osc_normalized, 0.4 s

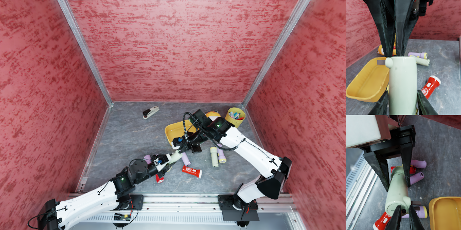R 184 11 258, -14 64 -76, 94 33 10, 9. L 159 52 209, 52 -83 -20, -85 -49 -20, 36. Camera -114 61 901, 63 -2 -78, 0 -100 2

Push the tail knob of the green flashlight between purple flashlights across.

[0.002, -0.015, 0.021, 0.002, 0.010, 0.007, 0.84, 0.012, 0.006, -0.001, 0.002, -0.001, 0.021, 1.00]
